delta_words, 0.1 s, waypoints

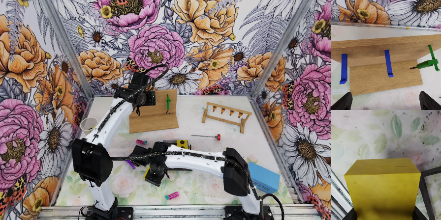R -35 784 276, -7 100 4, 39 -2 92, 56. L -102 617 596, 7 74 67, 99 -11 1, 81. Camera 880, 0 76 65, 100 0 0

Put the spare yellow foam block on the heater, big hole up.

R right 14 up 54 away 12 tipaway 4 ccw 2 tipleft 7 close 10 L right 25 up 13 near 34 tipnear 2 cw 6 tipright 9
